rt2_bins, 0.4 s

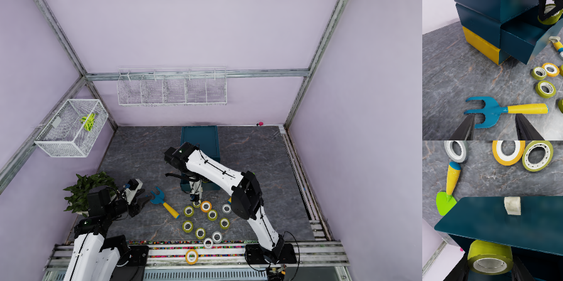R 283 -33 164, 26 -32 -91, 20 94 -27, 47. L 209 220 148, 64 -59 -50, -68 -73 0, 45. Camera -115 -65 899, 64 0 -77, -1 -100 -1

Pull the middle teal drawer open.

0 130 128 111 127 129 129 250 128 128 128 128 128 128 129
